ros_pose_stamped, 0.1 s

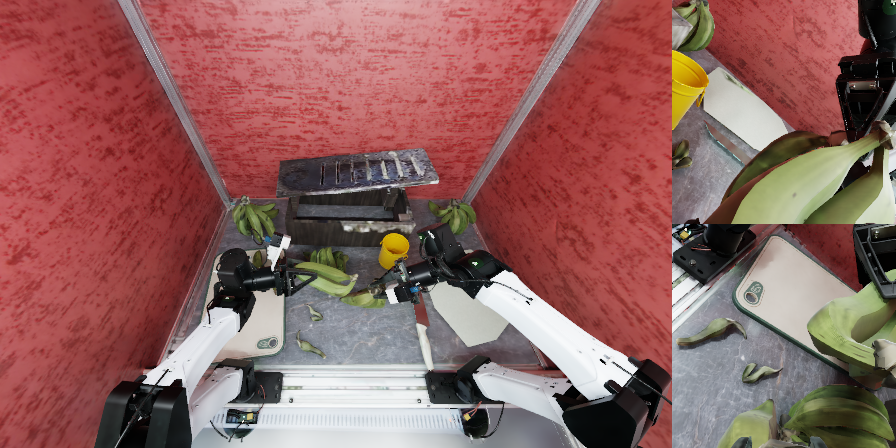R 182 -46 257, -11 87 -48, 79 37 49, 22. L 238 122 245, 20 -98 -4, -74 -18 65, 64. Camera -51 59 797, 63 -1 -77, 0 -100 1
right_pose: {position: {x: 0.1817, y: -0.0457, z: 0.2569}, orientation: {x: -0.355, y: -0.783, z: -0.435, w: 0.268}}
right_gripper: {position: 0.0216}
left_pose: {position: {x: 0.2381, y: 0.1215, z: 0.2450}, orientation: {x: 0.682, y: -0.236, z: 0.352, w: 0.596}}
left_gripper: {position: 0.0641}

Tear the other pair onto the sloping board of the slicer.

right_pose: {position: {x: 0.1815, y: -0.0448, z: 0.2587}, orientation: {x: -0.351, y: -0.783, z: -0.439, w: 0.266}}
right_gripper: {position: 0.0109}
left_pose: {position: {x: 0.2380, y: 0.1215, z: 0.2448}, orientation: {x: 0.682, y: -0.236, z: 0.352, w: 0.596}}
left_gripper: {position: 0.0536}
